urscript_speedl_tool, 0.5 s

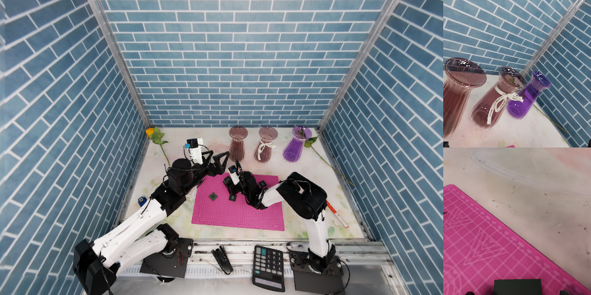R 37 866 495, -56 47 68, 78 1 63, 57. L -15 558 430, 64 5 77, 66 -55 -52, 93. Camera 887, 0 77 64, 100 0 0

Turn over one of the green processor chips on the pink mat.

speedl(in_tool([-0.019, 0.001, 0.005, -0.02, -0.04, 0.00]), a=5) # right
rq_move(102) # right
speedl(in_tool([0.000, 0.000, 0.000, 0.00, 0.00, 0.00]), a=5) # left
rq_move(0) # left
